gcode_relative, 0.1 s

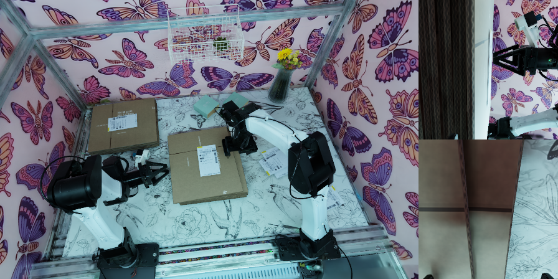R 340 -95 85, -2 4 -100, 13 -99 -4, 78. L 287 189 83, 30 -95 -8, 3 -7 100, 48. Camera -82 12 876, 53 0 -85, -4 -100 -3

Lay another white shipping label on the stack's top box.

T1 G91 G1 X-0.9 Y-8.1 Z8.7 A0.2 B-0.2 C-0.3 S79.0
T2 G91 G1 X0.9 Y-3.0 Z0.2 A0.0 B0.0 C0.0 S48.4
